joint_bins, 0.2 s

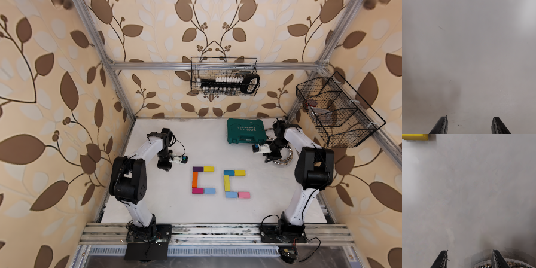R joints -4 113 88 -66 -11 -94, 369 -299 72, 0 20 -98, 100 -1 0, 40. L joints -10 101 73 -62 0 81, 312 253 76, 0 0 -100, -100 1 0, 42. Camera -127 59 889, 63 1 -77, 1 -100 -1

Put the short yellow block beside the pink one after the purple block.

done
